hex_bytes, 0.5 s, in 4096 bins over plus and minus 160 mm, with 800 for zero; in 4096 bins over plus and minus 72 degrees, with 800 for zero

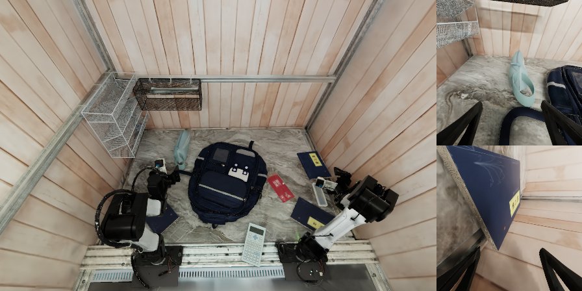R 617 851 478, 10 36 93, 7 -93 35, 93. L -263 789 492, 0 25 97, 100 -7 2, 93. Camera 888, 0 78 63, 100 0 0

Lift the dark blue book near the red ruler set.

8318619687EA8407CD000800800800800800800000
